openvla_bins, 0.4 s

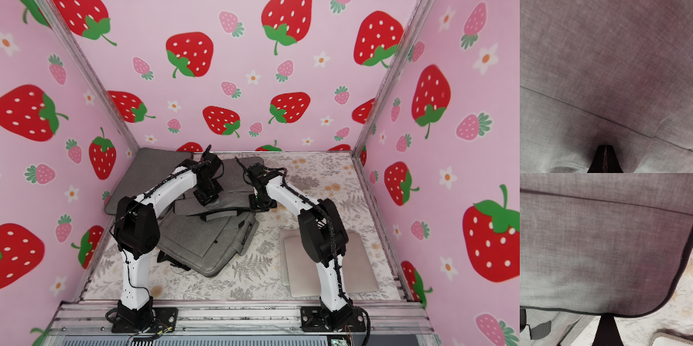R -1 150 917, -15 52 84, 97 -7 21, 0. L -194 114 939, 7 51 85, 80 -54 26, 0. Camera 879, -2 -63 -78

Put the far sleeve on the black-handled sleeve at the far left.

127 113 141 128 132 132 0 128 128 128 129 127 129 0
